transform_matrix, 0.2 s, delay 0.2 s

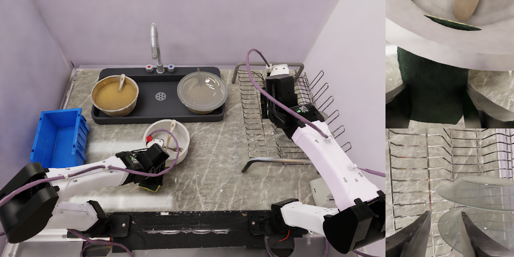R 333 -291 244, 76 -27 -59, -10 -95 31, 37. L 168 137 29, 41 -6 -91, -15 -99 0, 53. Camera -121 9 860, 51 -3 -86, -2 -100 2
right matrix: 0.641 -0.099 0.761 0.333 0.176 -0.946 -0.271 -0.291 0.747 0.308 -0.589 0.244; gripper: 0.037
left matrix: 0.897 -0.154 0.414 0.168 -0.142 -0.988 -0.060 0.137 0.418 -0.005 -0.908 0.029; gripper: 0.053

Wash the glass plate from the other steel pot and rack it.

right matrix: 0.476 0.104 0.873 0.343 0.545 -0.814 -0.200 -0.263 0.690 0.571 -0.444 0.223; gripper: 0.038
left matrix: 0.887 -0.146 0.437 0.157 -0.118 -0.989 -0.092 0.146 0.446 0.030 -0.895 0.082; gripper: 0.030
